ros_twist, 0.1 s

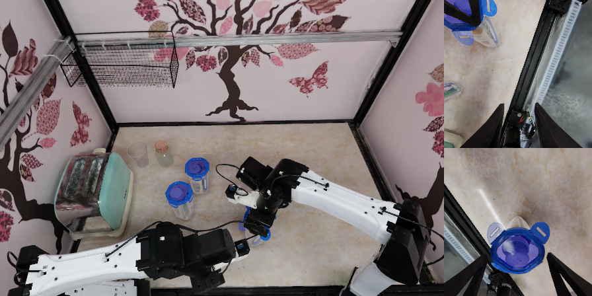R 200 -44 162, 6 14 -99, 90 -43 -1, 91. L 49 83 189, 10 -31 -94, -95 -31 0, 47. Camera -125 51 882, 64 1 -77, -1 -100 -2

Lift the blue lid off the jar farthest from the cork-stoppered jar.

right_twist: {linear: {x: 0.001, y: -0.001, z: -0.021}, angular: {x: 0.00, y: 0.00, z: 0.00}}
right_gripper: {position: 0.092}
left_twist: {linear: {x: 0.000, y: 0.000, z: 0.000}, angular: {x: 0.00, y: 0.00, z: 0.00}}
left_gripper: {position: 0.047}
